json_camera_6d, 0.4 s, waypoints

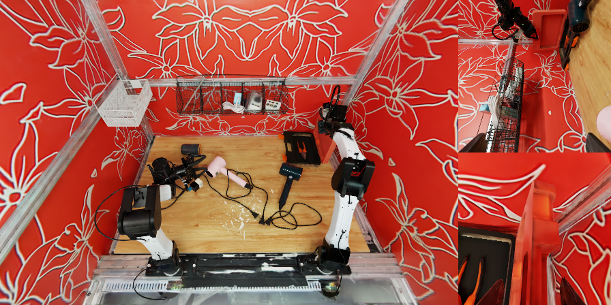R 526 -151 1004, 28 -21 94, 93 -16 -32, 47. L -114 49 836, 91 -32 27, 1 66 75, 85. Camera 877, -1 -65 -76
{"right": {"position": [0.526, -0.151, 1.004], "rotation": [-0.218, -0.964, -0.152, 0.935, -0.162, -0.316], "gripper": 0.047}, "left": {"position": [-0.114, 0.049, 0.836], "rotation": [0.421, 0.682, -0.599, 0.005, 0.658, 0.753], "gripper": 0.085}}

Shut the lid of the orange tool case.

{"right": {"position": [0.526, -0.154, 1.004], "rotation": [-0.219, -0.963, -0.156, 0.935, -0.161, -0.317], "gripper": 0.037}, "left": {"position": [-0.114, 0.049, 0.836], "rotation": [0.420, 0.681, -0.599, 0.005, 0.658, 0.753], "gripper": 0.085}}
